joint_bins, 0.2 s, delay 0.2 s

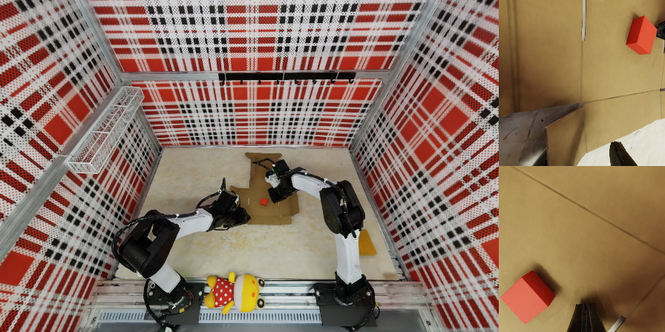R joints 26 122 87 -41 -12 -1, 393 -82 16, 12 28 -95, 46 -87 -20, 0. L joints -33 94 42 -4 16 -43, 282 60 32, 30 -53 -80, -1 -84 55, 40. Camera -108 27 882, 63 1 -77, 0 -100 -1

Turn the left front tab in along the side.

128 128 128 128 127 128 0 124 129 131 127 126 125 113
